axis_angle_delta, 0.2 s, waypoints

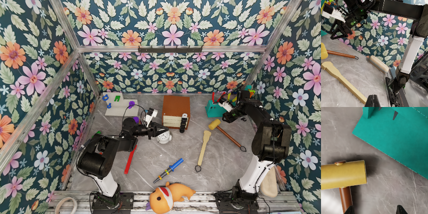R 445 -351 99, 36 13 -93, 55 -83 10, 44. L 289 43 216, 1 -100 5, -83 2 56, 0. Camera -119 66 889, 64 1 -77, 0 -100 -1

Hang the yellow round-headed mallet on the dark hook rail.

right position: -2.6 1.0 -1.1; rotation: -0.27 0.94 0.18 10.8; gripper: 4.3
left rotation: -0.75 0.39 0.54 0.1
